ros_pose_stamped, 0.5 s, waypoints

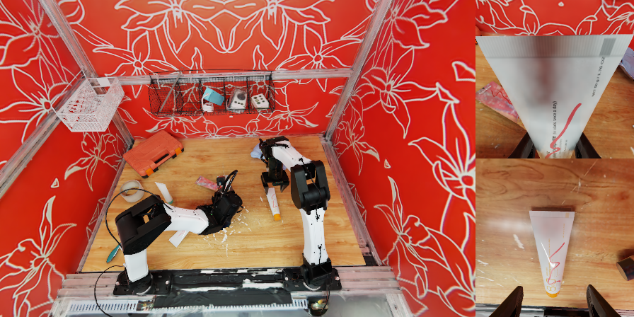R 338 -206 72, -26 -2 -97, 11 -99 -1, 65. L 337 2 98, 93 -3 -37, 1 -99 12, 38. Camera -146 -60 888, 64 1 -77, -2 -100 -3
right_pose: {position: {x: 0.3384, y: -0.2061, z: 0.0718}, orientation: {x: 0.990, y: 0.055, z: -0.132, w: 0.001}}
right_gripper: {position: 0.0651}
left_pose: {position: {x: 0.3367, y: 0.0015, z: 0.0982}, orientation: {x: 0.826, y: 0.038, z: 0.560, w: 0.046}}
left_gripper: {position: 0.0379}

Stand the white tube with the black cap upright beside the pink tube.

right_pose: {position: {x: 0.3385, y: -0.2062, z: 0.0721}, orientation: {x: 0.990, y: 0.055, z: -0.132, w: 0.001}}
right_gripper: {position: 0.0661}
left_pose: {position: {x: 0.3381, y: -0.0030, z: 0.0912}, orientation: {x: 0.794, y: 0.003, z: 0.608, w: 0.002}}
left_gripper: {position: 0.0000}
